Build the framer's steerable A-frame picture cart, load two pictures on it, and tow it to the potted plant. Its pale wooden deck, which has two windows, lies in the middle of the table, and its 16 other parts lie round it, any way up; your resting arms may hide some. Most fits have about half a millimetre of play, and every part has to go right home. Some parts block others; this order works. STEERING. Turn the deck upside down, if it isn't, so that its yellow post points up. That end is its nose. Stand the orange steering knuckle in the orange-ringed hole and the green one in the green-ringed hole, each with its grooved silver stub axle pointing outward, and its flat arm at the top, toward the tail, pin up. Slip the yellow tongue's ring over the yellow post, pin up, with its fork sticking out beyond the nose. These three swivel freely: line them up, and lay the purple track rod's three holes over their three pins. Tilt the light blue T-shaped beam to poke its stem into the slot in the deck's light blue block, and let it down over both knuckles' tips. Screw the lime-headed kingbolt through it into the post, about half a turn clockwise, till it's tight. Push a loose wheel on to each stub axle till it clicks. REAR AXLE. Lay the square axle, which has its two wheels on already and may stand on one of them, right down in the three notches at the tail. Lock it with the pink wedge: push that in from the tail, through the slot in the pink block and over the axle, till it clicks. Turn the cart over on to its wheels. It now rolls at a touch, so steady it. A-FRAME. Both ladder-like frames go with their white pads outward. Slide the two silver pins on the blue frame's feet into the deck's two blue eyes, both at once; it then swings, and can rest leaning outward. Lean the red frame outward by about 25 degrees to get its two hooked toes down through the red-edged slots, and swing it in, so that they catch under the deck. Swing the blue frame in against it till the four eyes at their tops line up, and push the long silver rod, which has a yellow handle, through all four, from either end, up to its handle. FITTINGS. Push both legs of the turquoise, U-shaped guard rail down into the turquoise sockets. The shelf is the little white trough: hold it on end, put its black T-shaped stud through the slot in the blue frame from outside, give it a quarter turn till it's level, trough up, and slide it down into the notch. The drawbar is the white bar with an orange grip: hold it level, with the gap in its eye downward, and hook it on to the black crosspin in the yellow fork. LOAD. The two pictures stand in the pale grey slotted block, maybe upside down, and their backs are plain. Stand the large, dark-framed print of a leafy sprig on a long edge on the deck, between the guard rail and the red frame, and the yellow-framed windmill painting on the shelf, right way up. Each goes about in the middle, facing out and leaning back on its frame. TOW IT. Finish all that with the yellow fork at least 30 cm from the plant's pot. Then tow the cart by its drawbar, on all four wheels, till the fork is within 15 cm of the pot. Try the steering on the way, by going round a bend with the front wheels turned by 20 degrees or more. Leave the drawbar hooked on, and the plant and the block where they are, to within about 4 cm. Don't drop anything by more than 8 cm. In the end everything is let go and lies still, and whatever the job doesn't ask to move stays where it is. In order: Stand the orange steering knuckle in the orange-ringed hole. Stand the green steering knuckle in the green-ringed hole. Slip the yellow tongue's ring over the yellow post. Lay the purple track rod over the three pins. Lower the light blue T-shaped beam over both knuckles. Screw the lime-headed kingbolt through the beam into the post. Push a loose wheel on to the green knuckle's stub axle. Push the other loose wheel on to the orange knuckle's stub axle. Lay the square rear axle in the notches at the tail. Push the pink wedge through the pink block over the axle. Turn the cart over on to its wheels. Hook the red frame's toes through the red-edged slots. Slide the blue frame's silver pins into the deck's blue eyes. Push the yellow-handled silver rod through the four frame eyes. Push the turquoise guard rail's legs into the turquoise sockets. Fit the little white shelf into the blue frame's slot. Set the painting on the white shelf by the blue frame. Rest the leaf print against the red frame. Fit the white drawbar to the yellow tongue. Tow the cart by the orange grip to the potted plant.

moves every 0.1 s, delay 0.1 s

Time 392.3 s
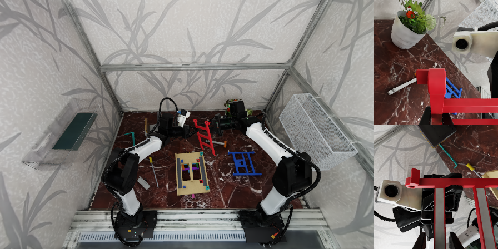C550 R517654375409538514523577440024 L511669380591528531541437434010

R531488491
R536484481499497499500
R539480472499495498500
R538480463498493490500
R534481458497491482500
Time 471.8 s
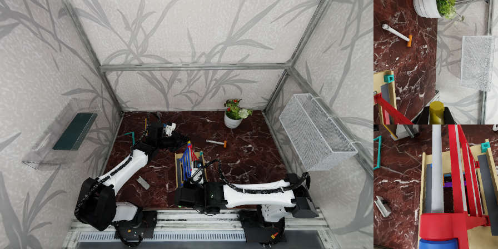C550 R498677316474569567596529507007 L499664359586536535537407504013

L502501499
L502501499
L502501499
L502501499
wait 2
L500501501
L499501502501500500490
L499501502501500500514
L499501502501500500514
L499500502500500500512
L499496504
L499495505
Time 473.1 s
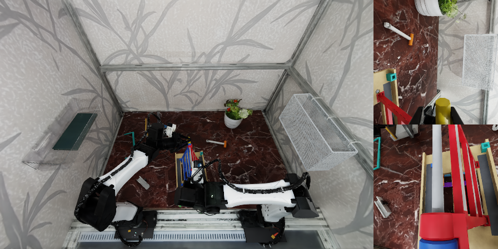C550 R498677316474569567596529506007 L499666358586537534538408503026

L499494505
L499495504
L500494503
L492491500
L485489496
L477486492
L475483487
L467490489503499505500
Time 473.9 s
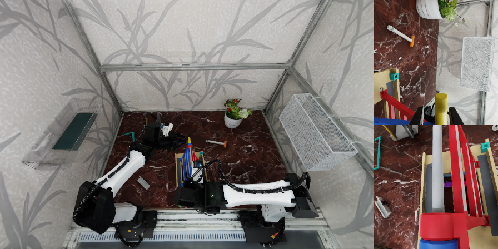C550 R498677316474569567596529506007 L493662358586536536537407505026

L460499492503498511500
L449519499504494520500
L442535502504492527500
L437547504504491531500
L435552505504490534500
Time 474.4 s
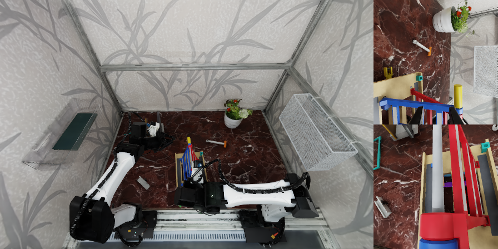C550 R498677316474569567596529506007 L476665360575548545552415504026

L434553506504490534507
L435556505504490535507
L433558505503489535506
L432556506504489535500
L430553510505488535505
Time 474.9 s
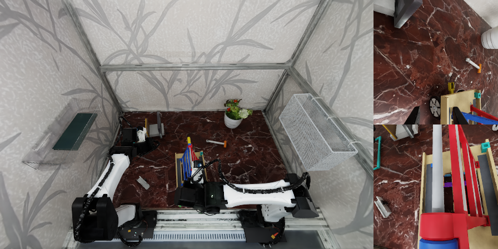C550 R498677316474569567596529507007 L450684363541570558582443511034

L430550513506488535500
L429548514506488536506
L429545515507488536500
L426543516508488537500
L425541516509487537500
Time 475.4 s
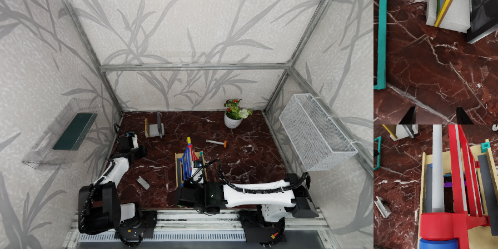C550 R498677316474569567596529507007 L428703366508577563594474520041

L445524513509491528500
L466506510508495519500
L483491510508498512500
L489492506505498507500
L492498500502498505500
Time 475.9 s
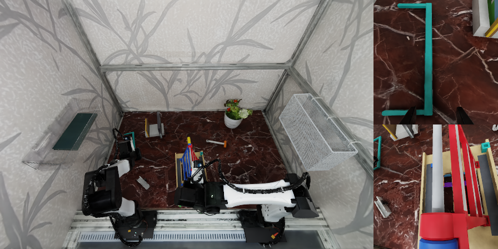C550 R498677316474569567596529507007 L413711370484571568596496526042

L494501498501498503500
L496502497
L497503496
L499503497
L500502498
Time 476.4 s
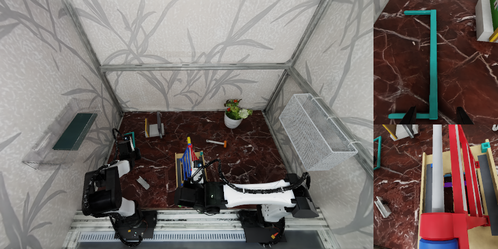C550 R498677316474569567596529507007 L412710370481570569596499527042

hold
hold
hold
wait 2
L498508505
L496514510499500499500
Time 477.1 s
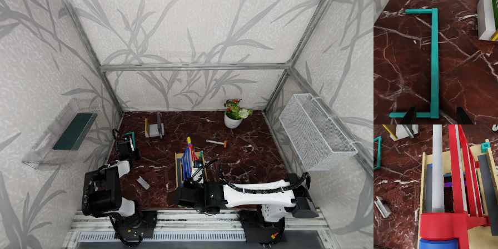C550 R498677316474569567596529507007 L412711370480570569596499528042

L496515510
L496511513
L496503518503500499500
L495502520504501499500
L496501519504501499500
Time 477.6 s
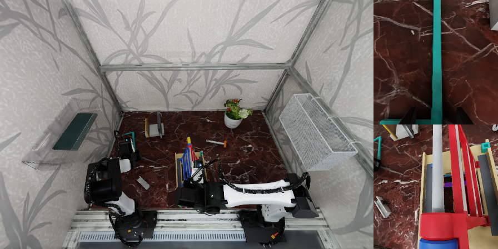C550 R498677316474569567596529507007 L410718371481573566596500529042

L497498516504501499500
L499497516504501500500
L499498516503501500500
L499500516503501499500
L499500514502501499492
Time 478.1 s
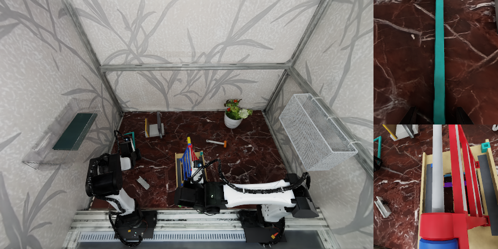C550 R498677316474569567596529507007 L409720374480572567596499529042

L499499513502501499492
L500499511502501499488
L500499509502501499493
L501499507
L501499506
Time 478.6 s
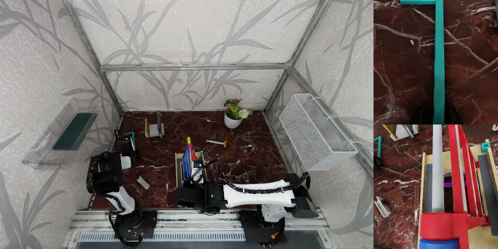C550 R498677316474569567596529507007 L409720376480571568596499530027

L501499506
L501500506
L501499506
L501500504
hold
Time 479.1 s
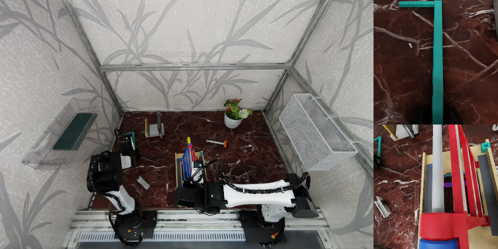C550 R498677316474569567596529507007 L409720377481570568596498529027

hold
hold
L500500500499500500493
L500500500499500500493
L500500499499500500486
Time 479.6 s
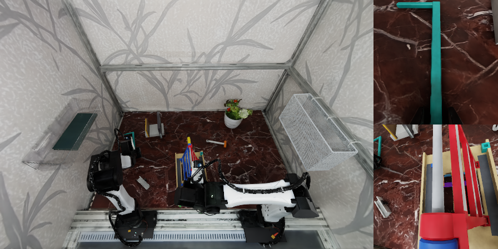C550 R498677316474569567596529507007 L409720378481570569596498528021

L500501498499500500487
L500502497499500500490
L500502498499500500492
L500502498499500500495
L500502498499500500495
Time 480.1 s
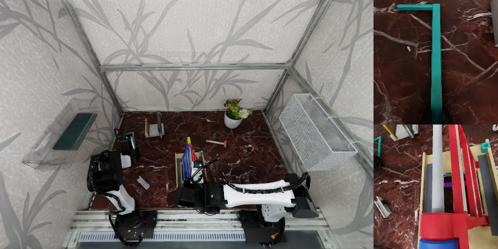C550 R498677316474569567596529507007 L409720378481570569596498528012

L500502498
L500502498
L500502498
L500502498
L500502498
L500501498
L500501498
L500502498
L500501498
L500501498
L500501498
L500501498
L500501498
L500502498
L500501498
L500501498
L500501498
L500501498
L501501498
L501502498
L501501499
L501502499
L501502499
L501502499
L501501499
L501485498
R500500501 L502469497500501499490
R500500501500500500516 L508447489504508495490
R500500501500500500516 L513429488510514491490
